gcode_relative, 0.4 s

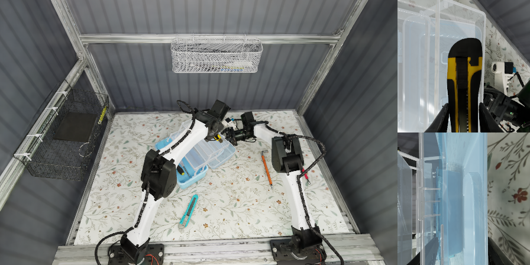R 499 -49 50, -6 95 -30, 16 -28 -94, 53. L 471 1 162, 55 -9 -83, 50 -76 42, 33. Camera -120 84 879, 63 -3 -77, -4 -100 1

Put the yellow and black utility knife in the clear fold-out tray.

T1 G91 G1 X0.0 Y0.0 Z0.0 A0.0 B0.0 C0.0 S48.9
T2 G91 G1 X0.3 Y-0.4 Z-0.7 A0.0 B0.0 C0.0 S0.0
